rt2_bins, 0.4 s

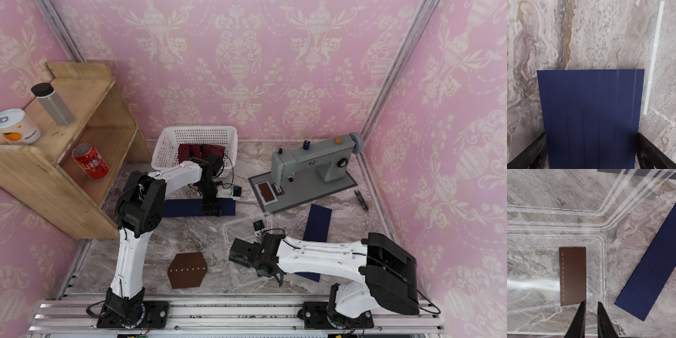R 147 -115 89, 42 -14 -90, 25 -93 26, 13. L 382 88 16, -2 -22 -97, -100 -2 3, 83. Camera -128 -55 867, 63 0 -77, 0 -100 0

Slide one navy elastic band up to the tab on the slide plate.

0 128 128 128 128 128 128 222 137 99 127 129 128 155 50
